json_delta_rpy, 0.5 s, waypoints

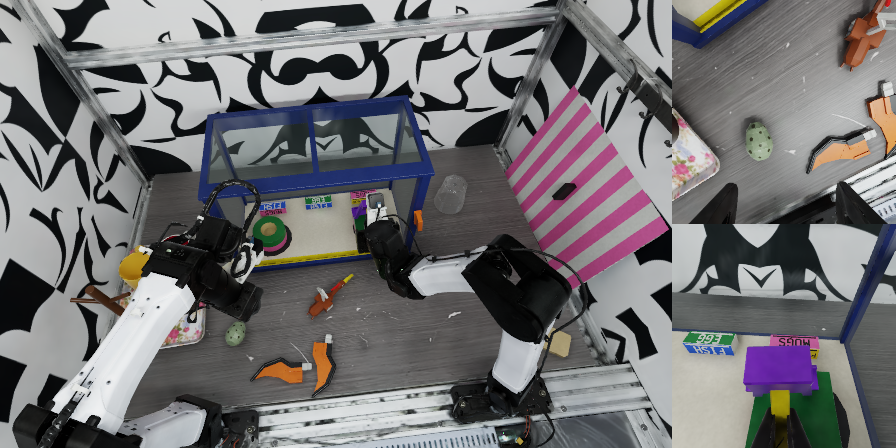R 427 -88 120, 93 8 -35, 9 -100 2, 9. L 215 210 178, 15 -12 -98, -51 -86 2, 61. Camera -93 30 889, 56 -4 -83, -10 -99 -3

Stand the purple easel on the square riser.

{"right": {"position": {"x": 7.7, "y": -8.0, "z": 12.6}, "rotation": {"roll": 1.6, "pitch": -3.6, "yaw": -4.2}, "grip": 0.00}, "left": {"position": {"x": 0.8, "y": 3.2, "z": 2.2}, "rotation": {"roll": 1.1, "pitch": 0.4, "yaw": 0.5}}}
